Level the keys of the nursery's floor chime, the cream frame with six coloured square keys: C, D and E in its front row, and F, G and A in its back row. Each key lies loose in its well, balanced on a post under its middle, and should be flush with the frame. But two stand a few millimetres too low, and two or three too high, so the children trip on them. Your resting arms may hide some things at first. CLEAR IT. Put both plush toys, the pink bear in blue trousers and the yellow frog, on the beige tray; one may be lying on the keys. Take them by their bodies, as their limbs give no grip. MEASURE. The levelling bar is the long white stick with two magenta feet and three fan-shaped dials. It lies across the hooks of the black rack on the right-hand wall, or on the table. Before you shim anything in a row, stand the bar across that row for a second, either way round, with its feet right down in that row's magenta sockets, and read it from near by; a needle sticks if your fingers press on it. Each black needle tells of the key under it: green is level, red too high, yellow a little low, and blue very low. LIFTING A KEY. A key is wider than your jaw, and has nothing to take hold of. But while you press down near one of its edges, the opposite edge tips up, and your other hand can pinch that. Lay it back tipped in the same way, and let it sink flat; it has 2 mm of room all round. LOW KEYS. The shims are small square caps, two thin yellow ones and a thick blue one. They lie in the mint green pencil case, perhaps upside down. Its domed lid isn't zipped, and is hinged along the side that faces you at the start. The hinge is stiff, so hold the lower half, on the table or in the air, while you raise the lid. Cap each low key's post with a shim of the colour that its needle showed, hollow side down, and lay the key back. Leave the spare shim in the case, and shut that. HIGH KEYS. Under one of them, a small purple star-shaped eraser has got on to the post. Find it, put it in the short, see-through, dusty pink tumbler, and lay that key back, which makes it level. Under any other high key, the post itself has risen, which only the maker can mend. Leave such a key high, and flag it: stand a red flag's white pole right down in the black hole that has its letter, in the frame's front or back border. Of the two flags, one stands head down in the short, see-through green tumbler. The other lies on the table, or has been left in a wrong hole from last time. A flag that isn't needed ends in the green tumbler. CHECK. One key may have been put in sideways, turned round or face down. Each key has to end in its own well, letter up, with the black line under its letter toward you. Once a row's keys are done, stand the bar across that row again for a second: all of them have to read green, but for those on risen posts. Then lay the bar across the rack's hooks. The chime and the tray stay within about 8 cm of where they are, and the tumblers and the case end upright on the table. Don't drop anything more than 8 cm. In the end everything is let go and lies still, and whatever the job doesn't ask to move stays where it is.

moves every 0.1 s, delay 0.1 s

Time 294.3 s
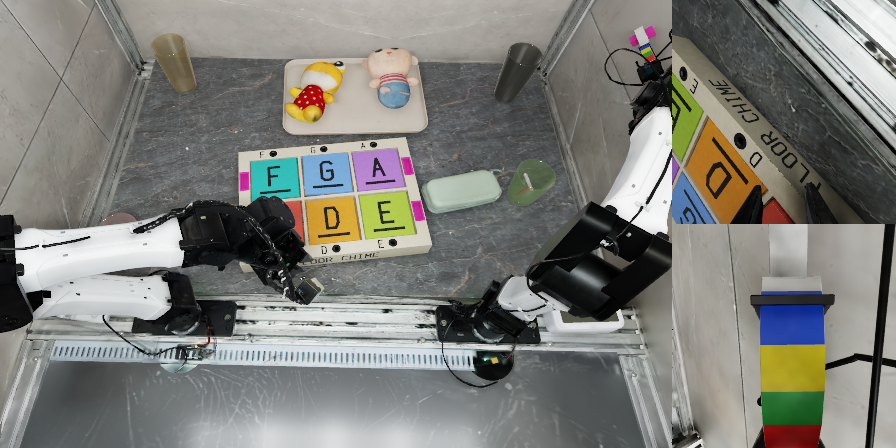C563 R649639360574563522565425495014 L486688323553584514438549439024

R500503497
R500503497
R500503497
R500503497
R500503497
R501503497
R500503497
R500503497
R500503497
R501503497499501501517
R500503497499501501517
R500503498499500501514
R494500507500497501500
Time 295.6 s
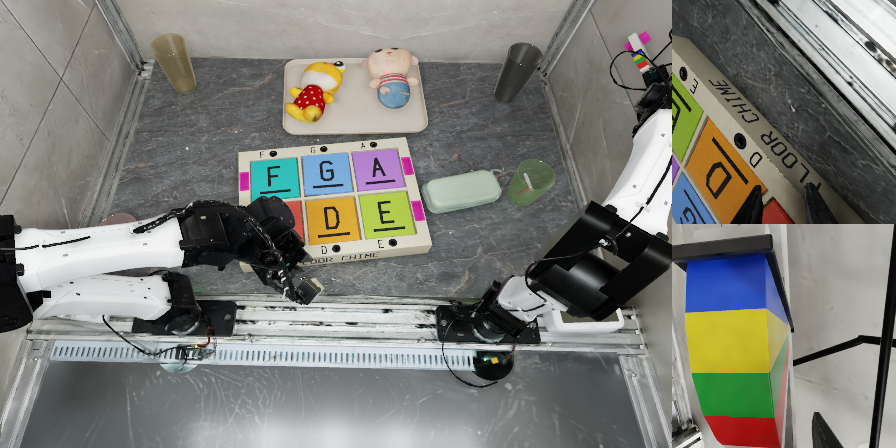C563 R651639357575564519566425494029 L486688323553584514438549439024

R494501507
R495500506
R496500505
R497500505
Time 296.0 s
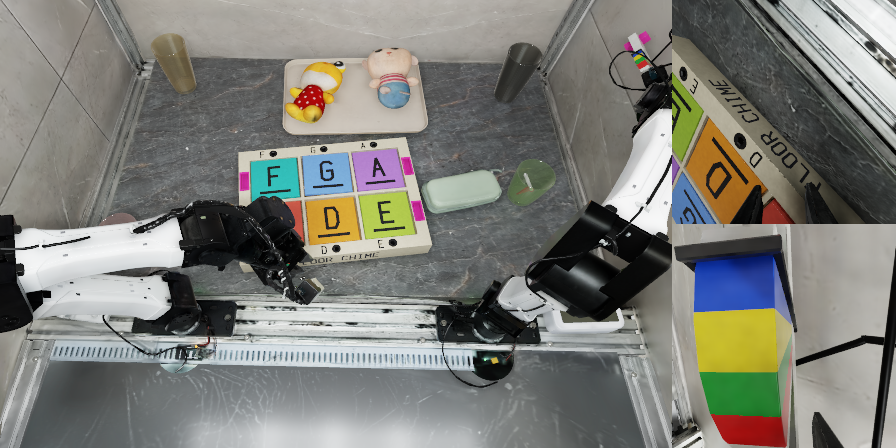C563 R650640357574564519566425495029 L486688323553584514438549439024

R492493503
R488487500
R475480497
R465475494504500499500
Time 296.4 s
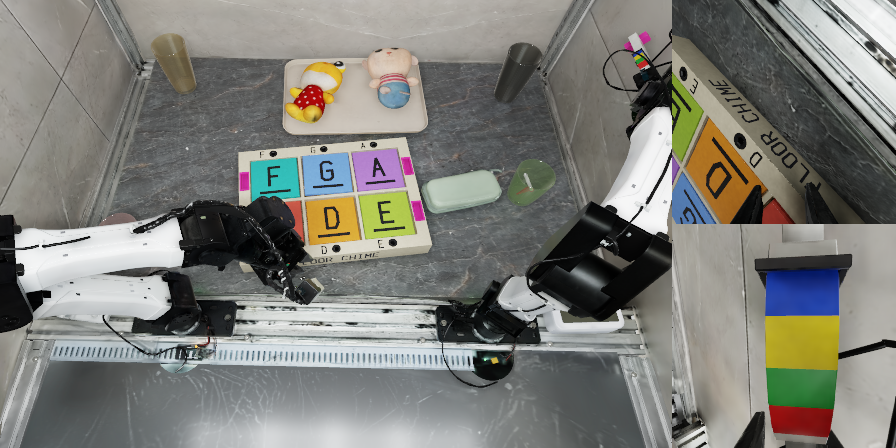C563 R647640358573566518567426499029 L486688323553584514438549439024

R450472490505501499500
R438473485504501501500
R444477482504503501500
R456481480503506500500
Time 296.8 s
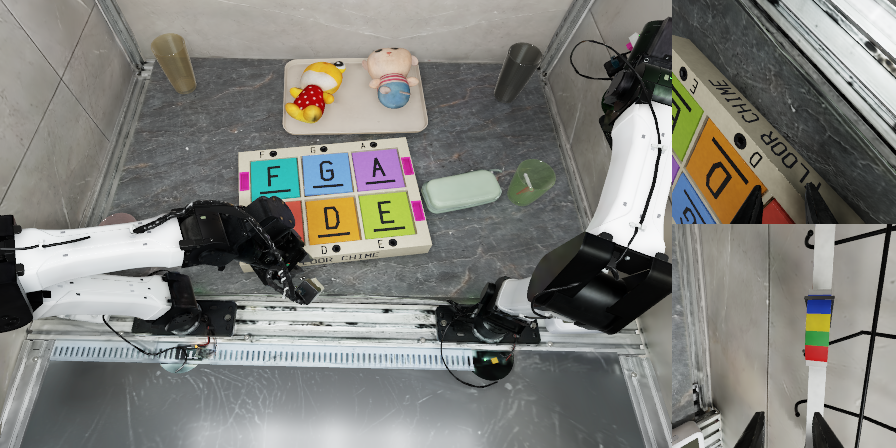C563 R631633359572565523567425501029 L486688323553584514438549439024

R477488480502507500500
R492492484502507500500
R501493488503506500500
R502493492504505499500
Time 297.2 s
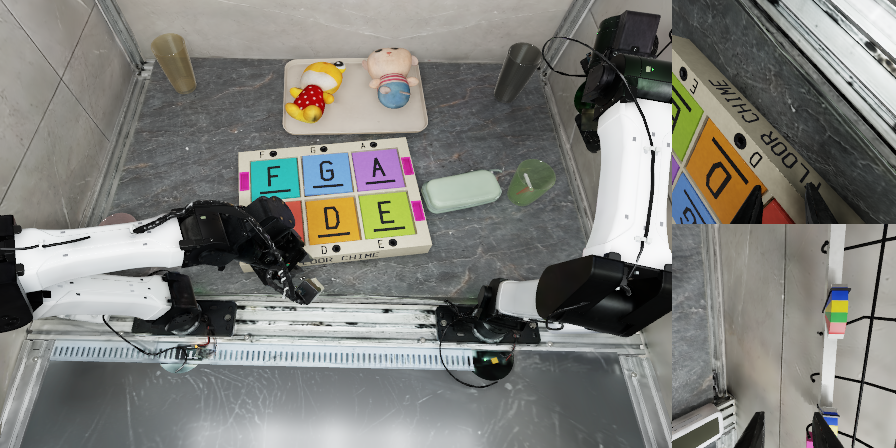C563 R622631356572566521567426501029 L486688323553584514438549439024

R502492495504504499500
R502491496504503499500
R502492497504502499500
R501494498503501499500
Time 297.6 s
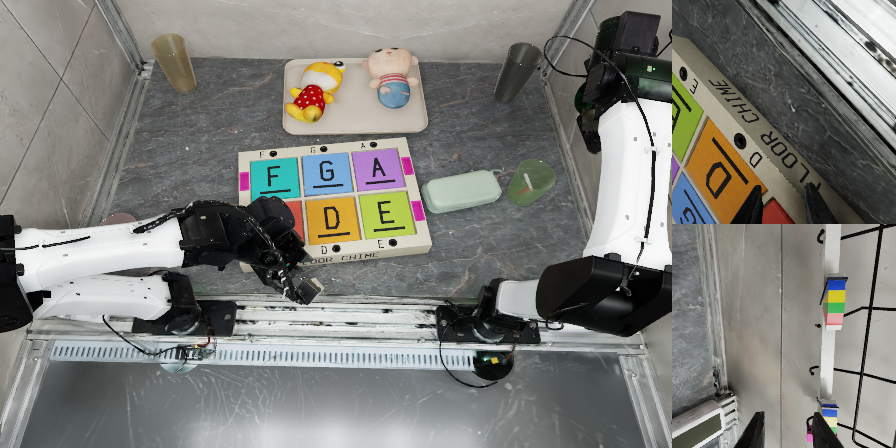C563 R622630355573565520567426498029 L486688323553584514438549439024

R501497499
R501498500
hold
hold
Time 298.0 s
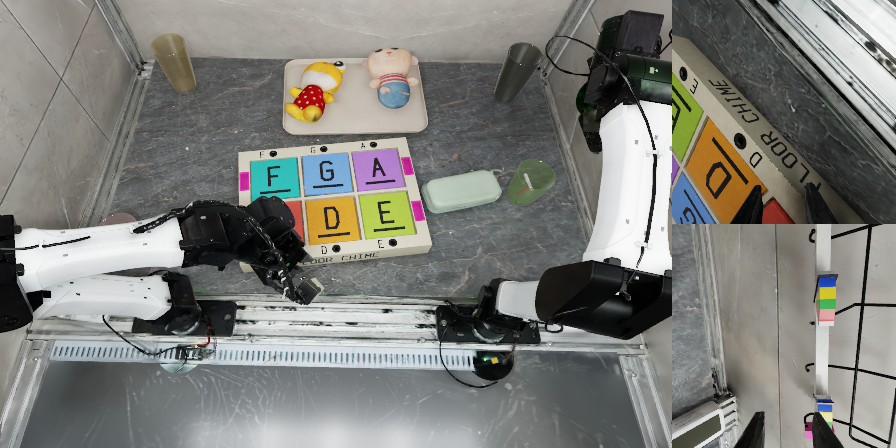C563 R622629354574564520566425496029 L486688323553584514438549439024

R493513505507506503492 L501485509492495496514
R486527510513511506492 L501471518484490492514
R477547515520518510500 L503453529475484487508
R471559519525523513500 L505443530469483483500
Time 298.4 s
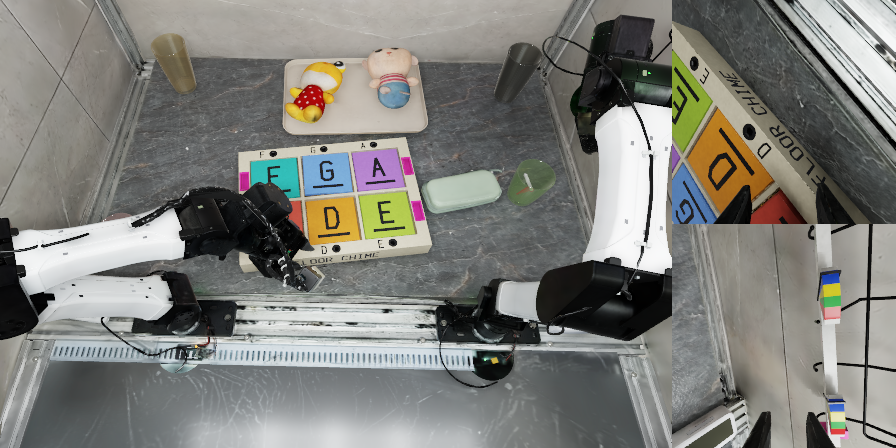C563 R619635356573565520568429484022 L486681330556582511448546428037

R469562521530527514500 L505445525464483482500
R469561523533530514500 L505448521461484481500
R469562524534532515500 L505451518459484480500
R469563524534533515500 L505451519458483479500
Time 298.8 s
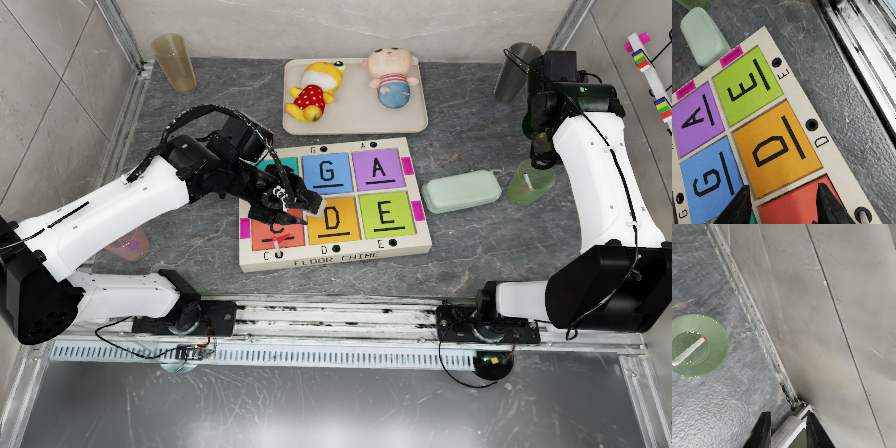C563 R609654362570569521568447450022 L488664344569572500473526407038

R469563523534533515500 L505450520457482478500
R469563522534533514500 L505449521457481478500
R481555519528527511500 L506449523457481478500
R493547516522521508500 L506449525458480478500
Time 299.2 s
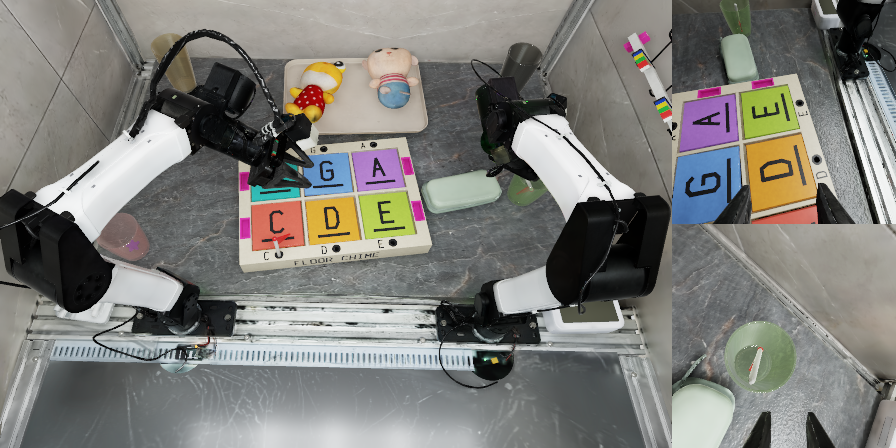C563 R600673369567571522554474420022 L489650355583555492496492400038

R500529510514514505500 L505450528458480478500
R500517506508507502500 L505449532458479478500
R501510501503504501500 L505449536460479477500
R501510497 L505449539461478477500
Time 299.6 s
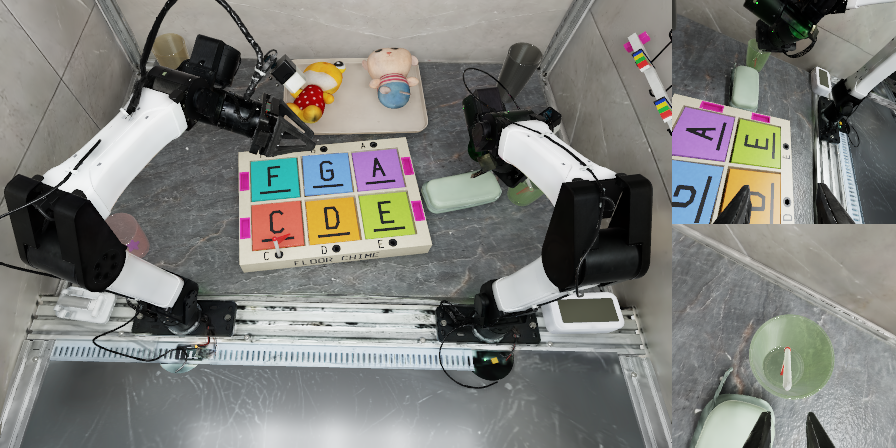C563 R599677374566570526546490412022 L491638364593536494513452413038

R501511494496501499500 L505451542461478477500
R502511493495500499500 L504457543461478478500
R501510493495500499500 L502463539465480480500
R501507495496500499500 L501468536470482482500
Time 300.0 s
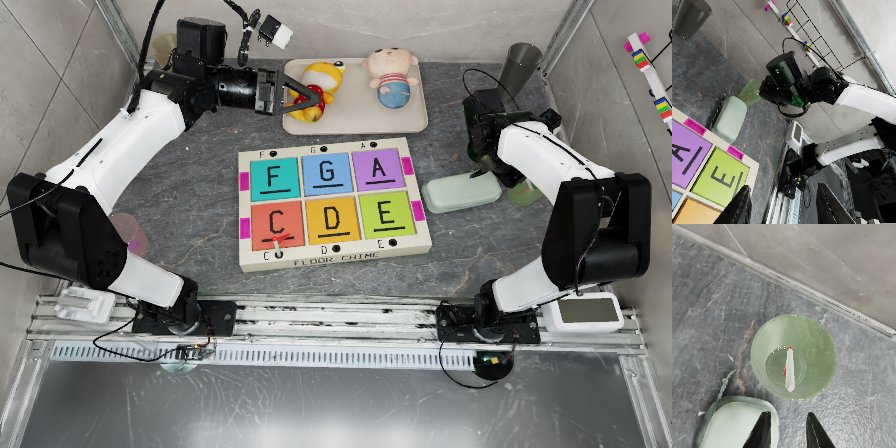C563 R599679373567570525545489411022 L493626375598518505517421442038

R501503497 L499478527481487488500
R501501498 L498488519489491492500
R501501498 L497495513495494496500
R501501498 L496499510498495498500
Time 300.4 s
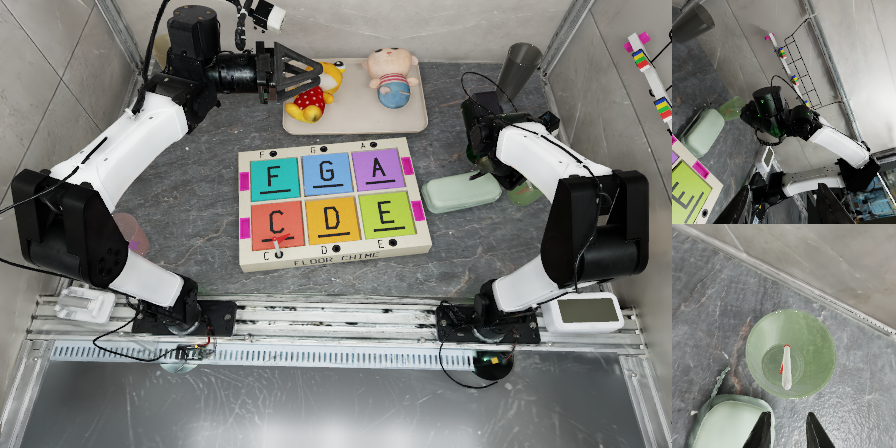C563 R599680372567570524545488411022 L494620379599510510513411457038

L496501509499496499500
L496502509500496500500
L497502507501497500500
L498502505
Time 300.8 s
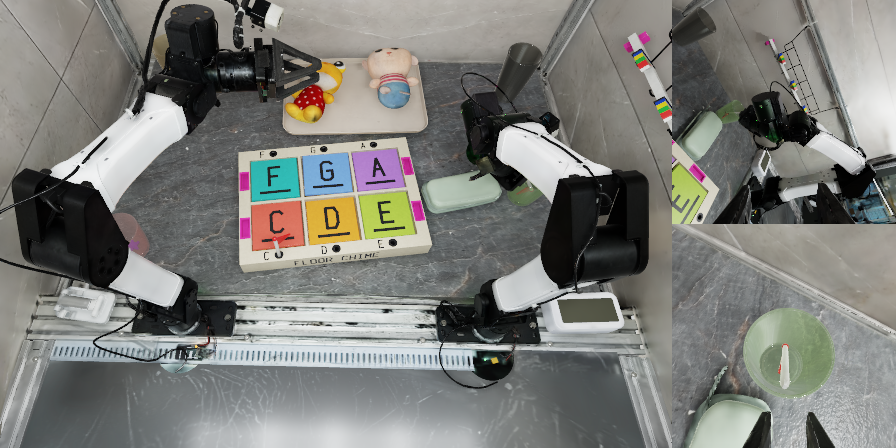C563 R599680372567571524545487411022 L493620381599509512514410458038

L499501502
hold
hold
hold
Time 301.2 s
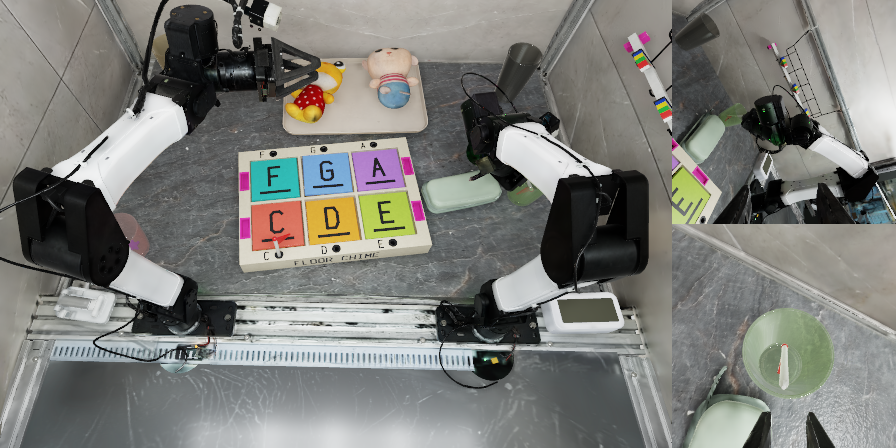C563 R600680372567570523544487411022 L493620382599509514514410458038

hold
R503503502505508500500
R506507504509515501500
R508510506512520502500
R509507508515521502500
R510503510514515502500
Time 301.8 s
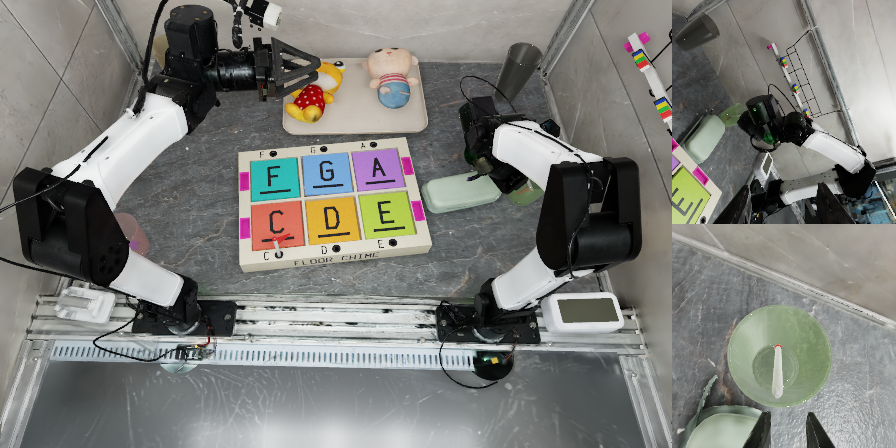C563 R602685371570570516531490405022 L493620382599509514514410458038

R509500512512510501500
R509499513510505501500
R509503512507503501500
R506502510505501501500
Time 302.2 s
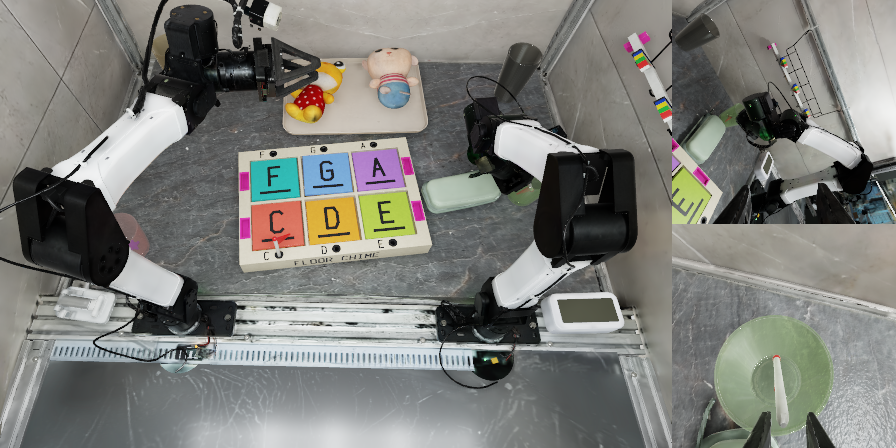C563 R606686373571569515522498403022 L493620382599509514514411458038

R502502507503500500500
R498501505
R498500504
R498500504
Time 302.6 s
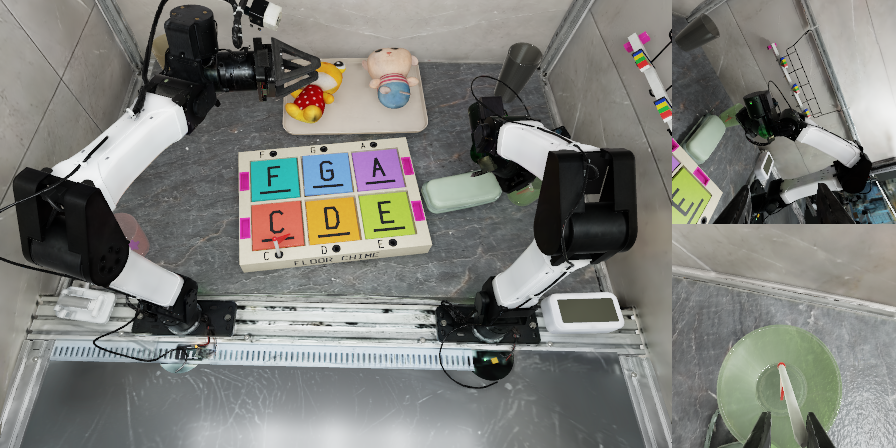C563 R607687374571568515521500402022 L493620382599509514514411458038

R498499504
R498499503
R498499502
R499500502
